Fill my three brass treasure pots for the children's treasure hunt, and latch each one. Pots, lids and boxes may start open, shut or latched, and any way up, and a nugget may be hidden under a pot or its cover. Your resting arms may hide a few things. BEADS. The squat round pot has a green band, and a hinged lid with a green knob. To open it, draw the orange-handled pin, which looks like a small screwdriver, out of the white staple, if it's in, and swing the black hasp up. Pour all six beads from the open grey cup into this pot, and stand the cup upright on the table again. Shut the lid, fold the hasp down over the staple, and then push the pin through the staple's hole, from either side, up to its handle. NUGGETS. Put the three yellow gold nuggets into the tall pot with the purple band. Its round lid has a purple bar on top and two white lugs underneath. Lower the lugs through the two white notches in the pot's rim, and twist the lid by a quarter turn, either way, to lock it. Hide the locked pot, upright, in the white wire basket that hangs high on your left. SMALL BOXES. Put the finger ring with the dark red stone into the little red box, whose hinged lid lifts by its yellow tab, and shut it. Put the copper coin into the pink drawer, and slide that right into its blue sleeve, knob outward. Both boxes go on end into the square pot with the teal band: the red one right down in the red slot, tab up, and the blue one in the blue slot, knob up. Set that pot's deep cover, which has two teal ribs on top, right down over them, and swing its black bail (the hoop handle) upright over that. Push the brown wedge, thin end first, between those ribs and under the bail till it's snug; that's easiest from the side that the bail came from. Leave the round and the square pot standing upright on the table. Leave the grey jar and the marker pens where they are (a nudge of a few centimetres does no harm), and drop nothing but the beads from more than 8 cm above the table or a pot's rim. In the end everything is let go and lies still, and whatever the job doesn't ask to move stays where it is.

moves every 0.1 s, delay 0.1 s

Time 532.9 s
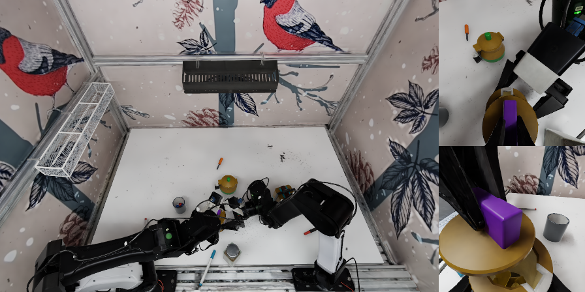C549 R498697329405517475475501597058 L499680327539567563586499448013

L498498504502497499490
L499499502501498500504
hold
hold
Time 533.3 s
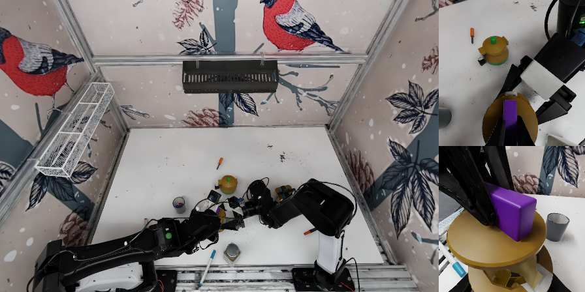C549 R498697329405517475475502597058 L498679328538565566587499451013

hold
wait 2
L505506503501501500500
L509510507502501500500
L508509507
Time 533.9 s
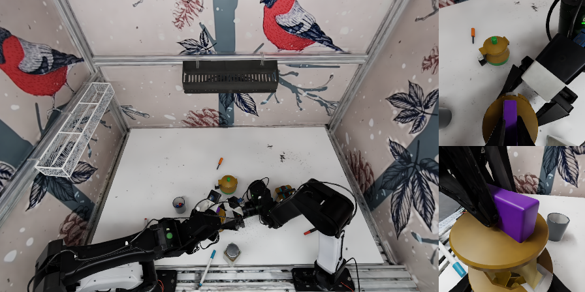C549 R498697329405517475475502597058 L499680329537565566588499452013

L505504505
L503497503502501498500
L502497502
hold
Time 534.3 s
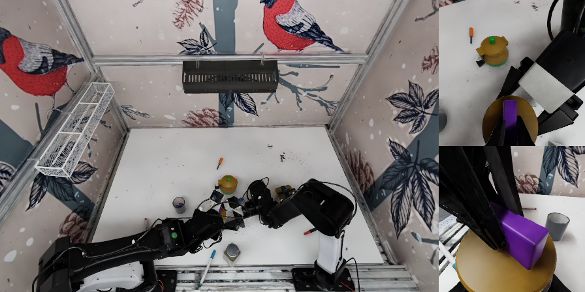C549 R498697329405517475475502597058 L500682330537564567588500452013

hold
L500500500501501500490
L500500499500501500504
hold
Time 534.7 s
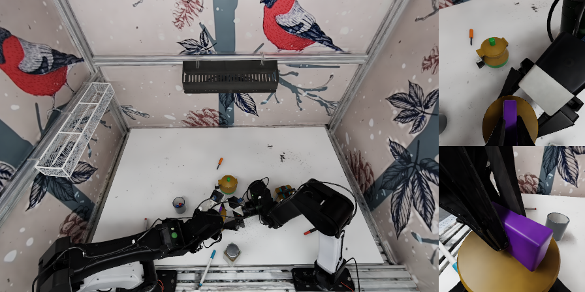C549 R498697329405517475475502597058 L500682330537564567587500452013

hold
hold
L501500500501501500490
L501502501
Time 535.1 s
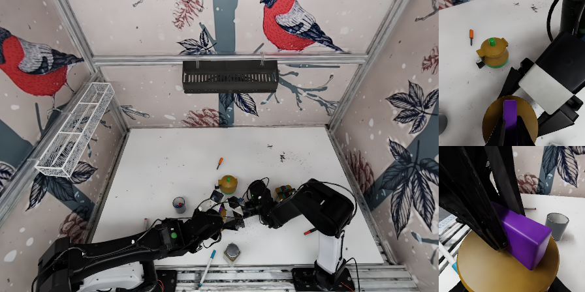C549 R498697329405517476475502597058 L500682330538563568587500451013

L501503501502501500504
L502503501
L501508500501501501500
L499511500
